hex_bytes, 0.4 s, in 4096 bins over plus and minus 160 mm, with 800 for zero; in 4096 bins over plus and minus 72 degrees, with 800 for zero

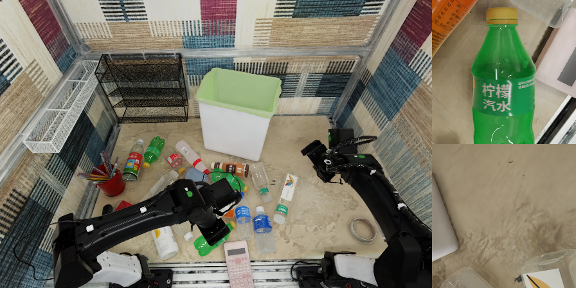R 334 683 469, -8 80 60, 59 52 -61, 87. L -21 699 247, 19 97 13, 56 0 -83, 80. Camera 868, -1 78 63, 100 2 0

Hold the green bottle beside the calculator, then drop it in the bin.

8008008008008008000CA68E7EBA6F80E8067F5250
